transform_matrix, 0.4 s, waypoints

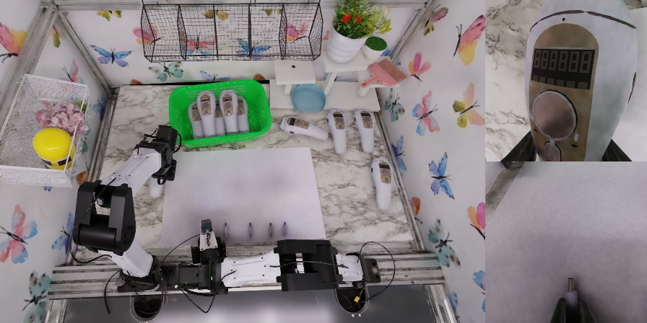R 126 142 21, 79 22 -58, 17 -98 -14, 9. L 337 312 53, 19 35 -92, -3 -93 -37, 55. Camera -39 40 894, 44 -3 -90, -3 -100 2
right matrix: 0.596 0.166 0.786 0.126 -0.014 -0.976 0.216 0.142 0.803 -0.140 -0.580 0.021; gripper: 0.009
left matrix: 0.981 -0.034 0.189 0.337 -0.100 -0.930 0.354 0.312 0.164 -0.366 -0.916 0.053; gripper: 0.055

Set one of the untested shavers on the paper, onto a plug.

right matrix: 0.596 0.166 0.785 0.126 -0.013 -0.976 0.216 0.143 0.803 -0.139 -0.580 0.021; gripper: 0.000
left matrix: 0.974 0.123 0.189 0.284 0.030 -0.901 0.432 0.187 0.223 -0.415 -0.882 0.079; gripper: 0.015
